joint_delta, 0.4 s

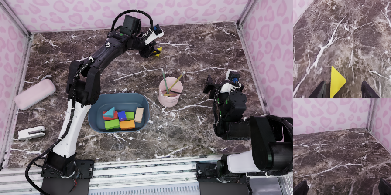R joints 0 89 13 65 2 3, 369 -310 110, 98 -4 -21, -5 -100 -5, 94. L joints -23 150 131 -30 34 34, 551 -36 70, 27 -74 -62, -94 -34 0, 51. Camera -47 -10 851, 40 1 -92, 3 -100 0

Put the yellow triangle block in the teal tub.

L505505505494502496501
